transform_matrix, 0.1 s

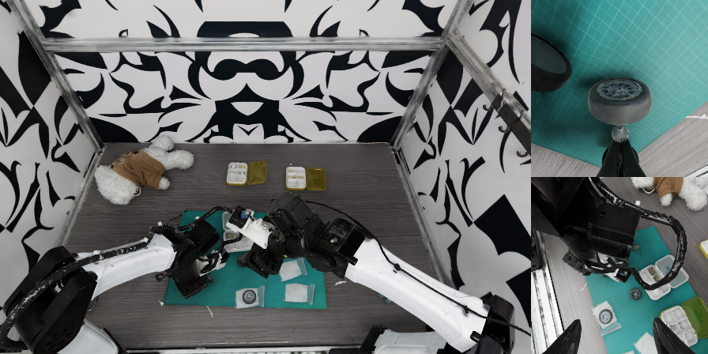R 201 -13 243, 28 64 -71, 92 -39 0, 62. L 190 149 31, -2 3 -100, -83 -55 0, 1. Camera -109 -33 892, 62 -3 -79, -2 -100 2
right matrix: 0.280 0.919 0.277 0.201 0.657 -0.394 0.643 -0.013 0.700 0.002 -0.714 0.243; gripper: 0.062
left matrix: 0.552 -0.834 -0.017 0.190 -0.833 -0.552 0.034 0.149 -0.038 -0.005 -0.999 0.031; gripper: 0.001

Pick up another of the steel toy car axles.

right matrix: 0.280 0.919 0.277 0.201 0.656 -0.394 0.644 -0.013 0.701 0.001 -0.713 0.243
left matrix: 0.516 -0.856 0.031 0.191 -0.850 -0.516 -0.108 0.149 0.108 0.029 -0.994 0.047; gripper: 0.000
